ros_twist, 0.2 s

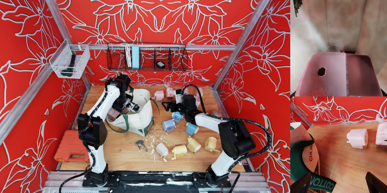R 439 -94 150, 69 59 -41, 44 -80 -40, 91. L 383 207 184, 18 3 -98, -86 48 -15, 78. Camera -135 67 880, 65 0 -76, 0 -100 0

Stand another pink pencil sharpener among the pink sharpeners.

right_twist: {linear: {x: -0.088, y: 0.025, z: 0.056}, angular: {x: 0.29, y: -0.10, z: 0.28}}
right_gripper: {position: 0.092}
left_twist: {linear: {x: -0.006, y: -0.036, z: 0.057}, angular: {x: -0.42, y: 0.02, z: 0.00}}
left_gripper: {position: 0.038}
